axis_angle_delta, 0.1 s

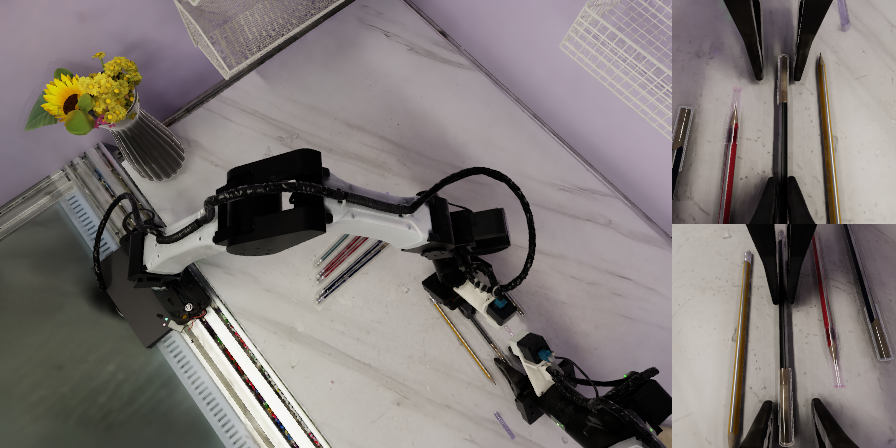R 362 -193 14, 6 70 -71, 100 -10 -2, 28. L 368 -91 15, -8 -69 -72, -99 10 2, 5. Camera 139 -3 779, 19 23 -96, 77 -64 0

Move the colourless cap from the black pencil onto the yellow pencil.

right position: 0.1 0.1 0.2; rotation: 0.89 -0.43 0.16 0.7; gripper: 2.8
left gripper: 0.0
